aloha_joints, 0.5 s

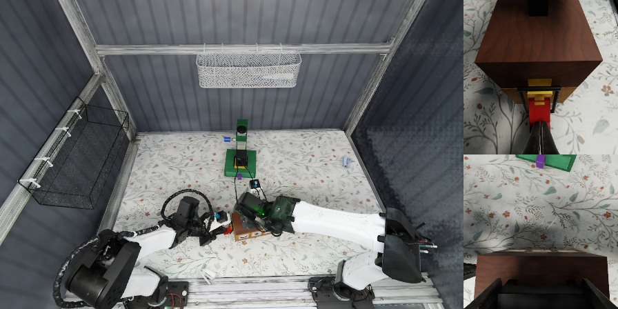R joints 62 88 65 -45 25 47, 221 -32 135, 52 10 -85, 18 -98 0, 80. L joints -26 78 20 6 40 40, 194 87 43, 13 -79 -60, -99 -16 0, 0. Camera -122 54 880, 63 -1 -77, -2 -100 -1
[-0.460, 1.357, 0.357, 0.097, 0.704, 0.690, 0.00, 1.085, 1.543, 1.140, -0.785, 0.442, 0.820, 0.86]

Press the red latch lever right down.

[-0.543, 1.460, 0.350, 0.270, 0.636, 0.602, 0.00, 1.081, 1.551, 1.132, -0.783, 0.427, 0.827, 0.41]
